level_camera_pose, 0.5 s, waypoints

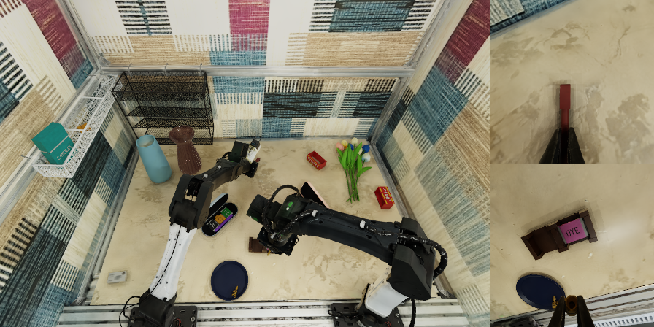R 77 762 286, -11 99 5, 88 12 -46, 12. L 25 857 691, 40 69 60, 82 1 -57, 7. Camera 875, -1 77 63, 100 1 0
R519690321489599505588512454012 L506714423540569560582501443007

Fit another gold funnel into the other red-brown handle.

R519690321489599505588512454000 L506704418548567557575503434000
